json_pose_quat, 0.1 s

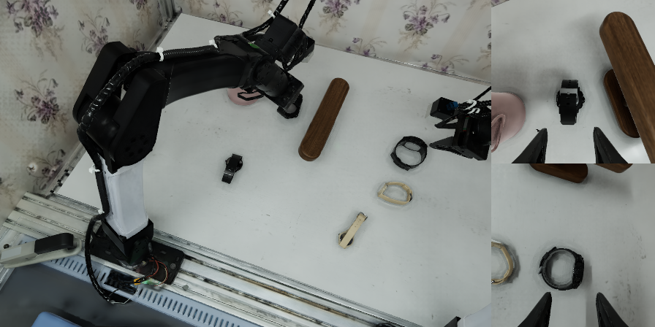R 424 -234 118, 26 53 -81, 96 -2 29, 44. L 438 108 113, 54 -20 -82, -40 -91 -4, 46. Camera -100 14 714, 47 17 -87, 33 -94 -1
{"right": {"position": [0.424, -0.234, 0.118], "rotation": [0.092, -0.649, -0.695, -0.297], "gripper": 0.044}, "left": {"position": [0.438, 0.108, 0.113], "rotation": [0.045, 0.932, -0.202, 0.298], "gripper": 0.046}}

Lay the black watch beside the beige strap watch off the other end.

{"right": {"position": [0.424, -0.234, 0.117], "rotation": [0.092, -0.650, -0.694, -0.297]}, "left": {"position": [0.442, 0.110, 0.114], "rotation": [0.070, 0.926, -0.229, 0.291]}}
